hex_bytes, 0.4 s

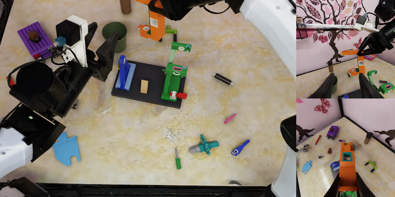R 18 427 432, -66 65 38, 59 14 79, 28. L -101 422 341, 46 -8 88, 89 1 -46, 50. Camera 712, -1 91 41, 100 1 0

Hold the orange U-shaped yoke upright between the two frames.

8BF5348C79F688091DFFF8057FE802800800800731
